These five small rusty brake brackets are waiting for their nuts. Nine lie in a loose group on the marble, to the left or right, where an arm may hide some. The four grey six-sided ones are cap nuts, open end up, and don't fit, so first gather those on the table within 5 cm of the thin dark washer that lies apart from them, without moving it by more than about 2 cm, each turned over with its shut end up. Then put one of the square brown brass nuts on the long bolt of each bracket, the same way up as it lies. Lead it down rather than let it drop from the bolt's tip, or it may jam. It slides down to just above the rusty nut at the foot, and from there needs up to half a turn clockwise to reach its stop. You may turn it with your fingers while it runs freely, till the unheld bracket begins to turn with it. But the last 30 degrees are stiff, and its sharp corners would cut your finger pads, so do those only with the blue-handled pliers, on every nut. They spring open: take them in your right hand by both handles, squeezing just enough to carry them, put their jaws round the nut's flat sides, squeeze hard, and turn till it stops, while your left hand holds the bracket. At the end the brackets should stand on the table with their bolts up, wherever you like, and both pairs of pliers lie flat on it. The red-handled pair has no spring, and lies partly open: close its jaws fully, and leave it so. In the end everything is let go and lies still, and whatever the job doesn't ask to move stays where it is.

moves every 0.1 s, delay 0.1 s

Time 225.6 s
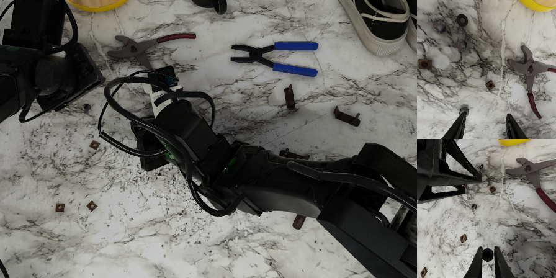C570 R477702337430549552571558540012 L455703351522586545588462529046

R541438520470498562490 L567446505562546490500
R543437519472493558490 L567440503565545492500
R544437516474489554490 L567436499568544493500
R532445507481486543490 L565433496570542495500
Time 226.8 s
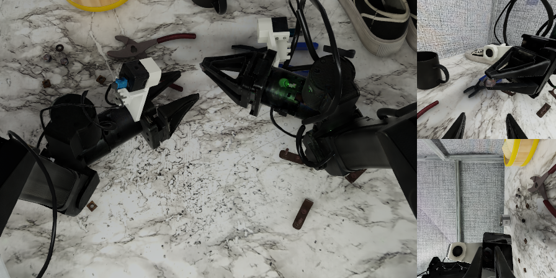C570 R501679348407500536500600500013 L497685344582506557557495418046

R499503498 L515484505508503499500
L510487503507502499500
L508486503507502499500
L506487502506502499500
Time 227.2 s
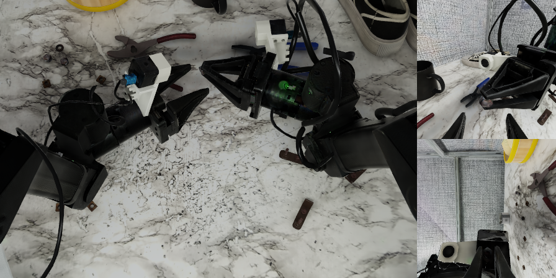C570 R501680348406500535500600500013 L499684345583505555556497417046

L506487502506502499500
L506487502506502499500
L506487502506502499500
L505488501505501499500
L503492500504501499500
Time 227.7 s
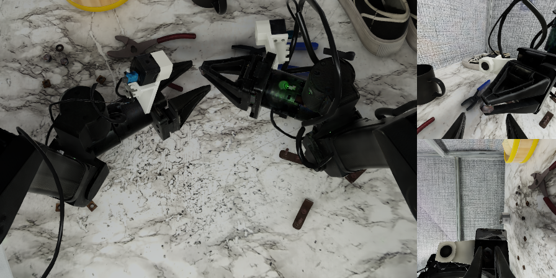C570 R501680348406500535500600500013 L500682346583503555555499417046

L502495499
L500496500
L500498500
hold
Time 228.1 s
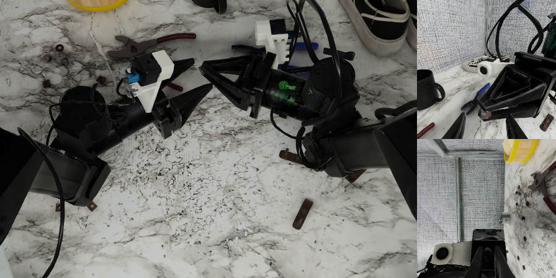C570 R501680348406500535500600500013 L501681346584501555555501416046

hold
hold
hold
L501500501499500500482
L501499501499500500482
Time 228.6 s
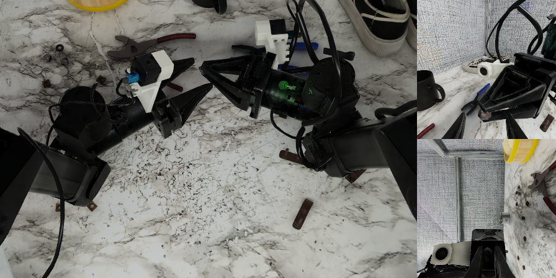C570 R501680348406500535500600500013 L501681346584501555555501416039

L501500501499500500490
hold
hold
hold
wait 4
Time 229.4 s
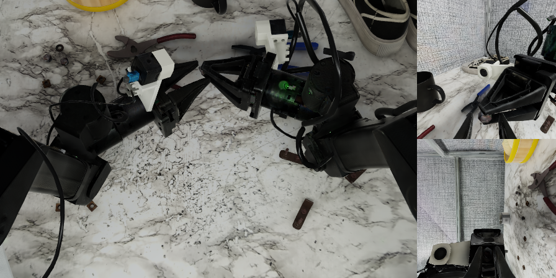C570 R501680348406500535500600500013 L501681346584501555555501416029

hold
hold
hold
hold
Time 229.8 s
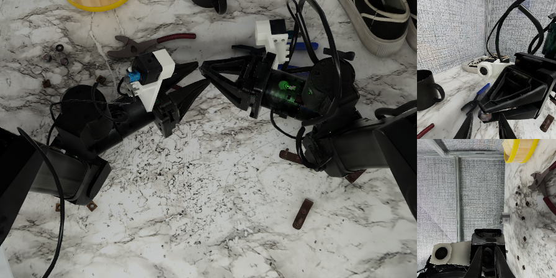C570 R501680348406500535500600500013 L501681346584502555555501416029

hold
L500497500501500500478
L500496500501500499478
L500496500501500499489
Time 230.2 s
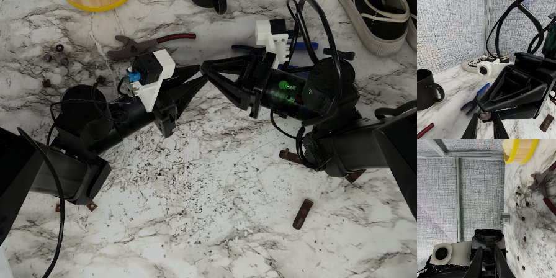C570 R501680348406500535500600501013 L501681346584502555555500416014

L500496500501500499493
L500496500501500500493
L500496500501500499493
L500496500
L500496500
R500500500499500500524 L500496500
R500500500499500500524 L500496500
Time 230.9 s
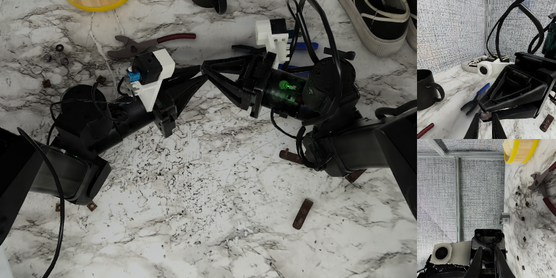C570 R501680348406500535500600501016 L501681346584502555555500416014

R500500500499500500519 L500497500
L500497500
L500497500
L500498500
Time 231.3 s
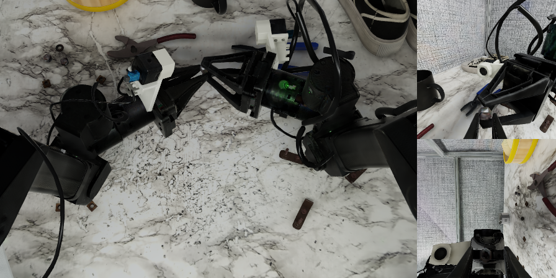C570 R501681348406500535500600500035 L501681346584501555555500416014

hold
hold
hold
hold
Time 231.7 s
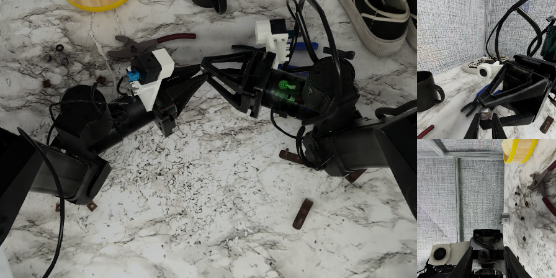C570 R501681348406500535500600500035 L501680346584501555555501416014

hold
L495500497
L489501494
L474503495492495501490
L461508495485491502490
R495502497505500495500 L446515508471482502490
R489506495509501490500 L440525519459475503490
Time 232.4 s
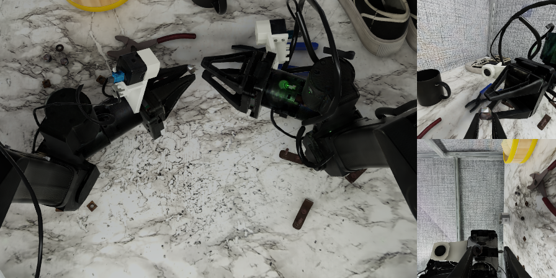C570 R501681348406501535500600500035 L492676345580503560560496420014

R476512489520500478500 L436539527447469504490
R464514484531499468500 L433550531441465504490
R458515483540495460500 L430555531438462505490
R459519485544493455500 L427562525436459505490
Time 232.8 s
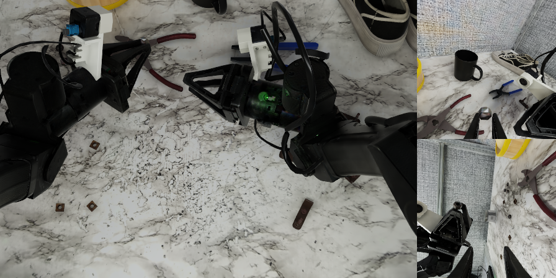C570 R490685342407516533524595520035 L474676359558530575581469450014

R465527488544489451500 L424563519437458507490
R470533488543486448500 L423566514437456508490
R473534487542481447500 L420569510437455510490
R475535486541476447500 L419568504437454511490
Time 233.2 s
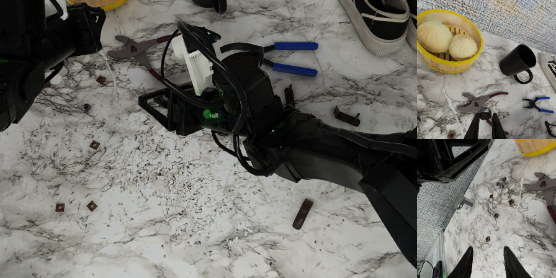C570 R475689338415542533553560560035 L454682374526567569592460504014

R477540489536475450500 L421564497441456512490
R479549491531475451500 L425560491443457512490
R479551501522481461500 L441564477450463508490
R477545510515486471500 L456566468456468504490
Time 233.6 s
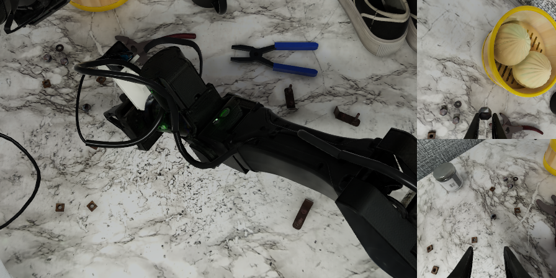C570 R462695336429562532550514586035 L434693388497591541581478554014

R473538519509492482500 L473564457464476501490
R469532525505496489500 L484555462472482499490
R471527522503498493500 L489542468480489499490
R474525516501498495500 L491533476486493500490
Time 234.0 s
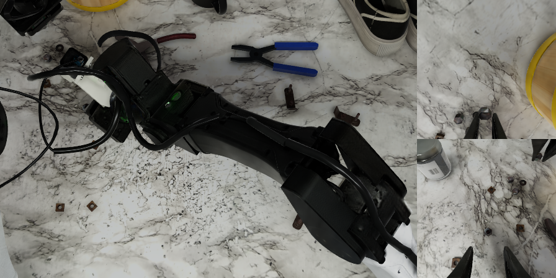C570 R451703345434567533546501589035 L430707382493598518569492572014

R486523507500499495500 L491526481489495501490
R493521500499499495500 L492525482489496501490
R499521496499499494500 L492526481489497501490
R499519495499499495500 L492525481489498501490
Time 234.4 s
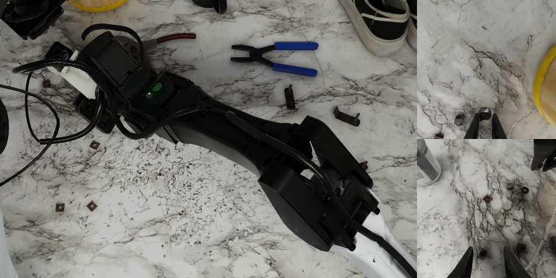C570 R448707348436569533546501589035 L429707382493598517567492574014

R499519495499498496500 L492525481489498501490
R500519495499498496500 L492525481489498501490
R499518496499498496500 L492525481489498501490
R499516496499499497500 L492523482489499501490
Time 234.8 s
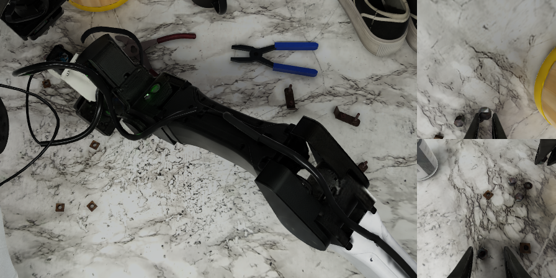C570 R448709348437570532546500589035 L429709381493599516567493574014

R499513496500499497500 L494516485492499501490
R499511496 L496507490495500501490
R499511496 L499500495
R499511496 L499500495
